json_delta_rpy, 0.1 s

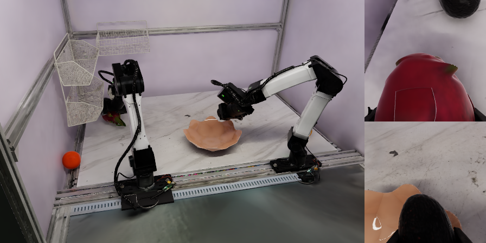R 248 -80 127, 78 7 -62, 3 -100 -6, 50. L 506 428 47, 52 39 -76, 33 -91 -24, 85. Camera -787 325 742, 84 -17 -51, -20 -98 0

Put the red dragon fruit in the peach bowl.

{"right": {"position": {"x": -7.4, "y": 11.0, "z": -6.3}, "rotation": {"roll": -0.5, "pitch": 0.5, "yaw": 1.0}, "grip": 0.47}, "left": {"position": {"x": -5.0, "y": -5.2, "z": 4.6}, "grip": 0.85}}
